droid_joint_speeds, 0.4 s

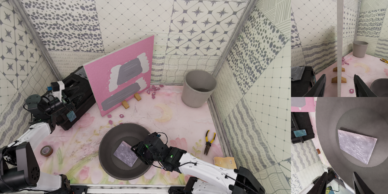R joints 55 64 34 -13 -7 87, 168 -30 121, 31 67 -68, -37 -57 -73, 46. L joints 15 84 48 44 65 -6, 399 259 304, 65 -76 7, -76 -65 0, 52. Camera -104 -54 903, 62 -2 -78, 0 -100 3

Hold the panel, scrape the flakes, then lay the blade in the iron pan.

[-0.01, -0.13, 0.35, -0.36, -0.02, 0.00, 0.49, 0.00, 0.00, 0.00, 0.00, 0.00, 0.00, 0.43]
